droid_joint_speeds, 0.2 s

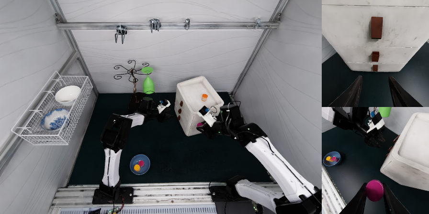R joints 21 61 62 -46 -18 -19, 263 -149 255, 52 52 -68, 72 -69 3, 32. L joints -22 122 76 16 49 22, 452 -7 125, 25 -91 -32, -96 -27 2, 55. Camera -130 65 879, 64 -1 -76, -2 -100 0

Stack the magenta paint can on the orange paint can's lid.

[-0.27, 0.64, 1.04, -0.31, 0.40, 0.39, 1.00, 0.00, 0.00, 0.00, 0.00, 0.00, 0.00, 0.37]
